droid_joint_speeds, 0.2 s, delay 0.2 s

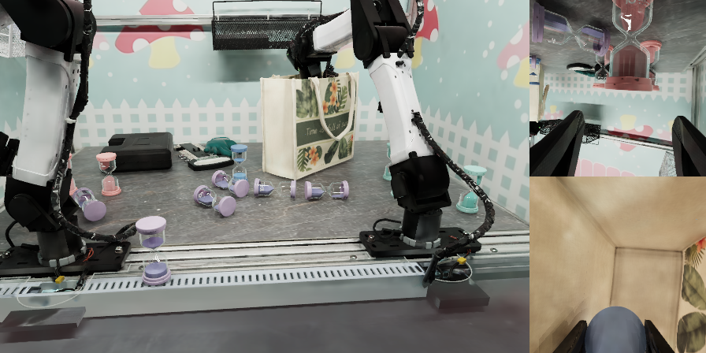R joints 15 122 107 -47 22 55, 514 -227 137, 51 -25 -82, -65 -73 -19, 42. L joints 86 73 44 -79 49 -67, 133 429 125, 73 -24 -65, 31 95 0, 64. Camera -560 28 346, 94 -9 -34, -9 -100 0

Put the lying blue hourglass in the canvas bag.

[0.00, -0.02, -0.03, 0.03, -0.02, 0.02, 1.00, 0.00, 0.00, 0.00, 0.00, 0.00, 0.00, 0.31]
